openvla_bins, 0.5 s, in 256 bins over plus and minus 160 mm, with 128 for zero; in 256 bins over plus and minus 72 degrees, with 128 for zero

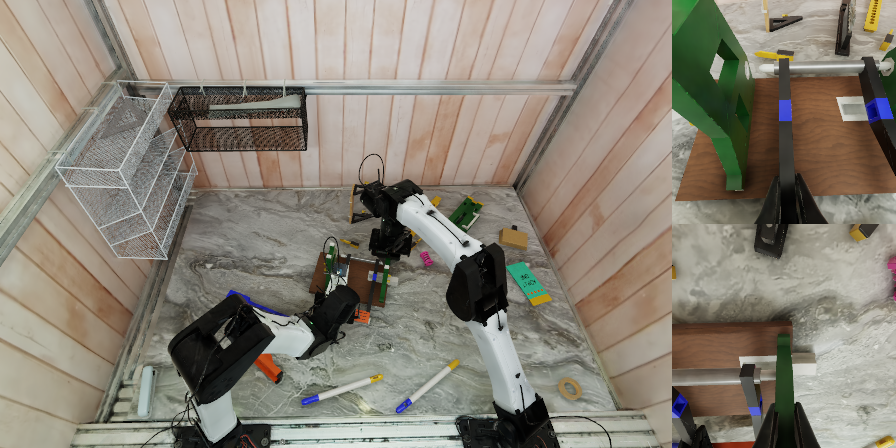R 138 99 954, 3 65 76, 97 15 -17, 12. L 12 179 944, 19 -28 94, 97 17 -15, 10. Camera 887, 0 -63 -78

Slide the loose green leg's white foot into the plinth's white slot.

124 128 128 128 128 128 0 128 128 128 128 128 128 0
